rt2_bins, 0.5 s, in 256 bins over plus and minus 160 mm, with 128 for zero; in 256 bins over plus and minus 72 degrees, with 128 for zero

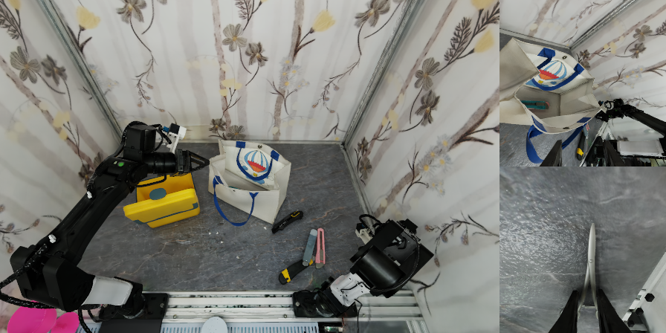R 138 -495 13, 2 -3 -100, 17 -99 3, 20. L 333 86 333, 32 -86 -39, -40 -50 77, 43. Camera -125 -43 891, 63 -2 -78, -1 -100 2

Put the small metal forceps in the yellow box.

0 127 163 166 142 128 113 255 64 117 139 91 130 121 94
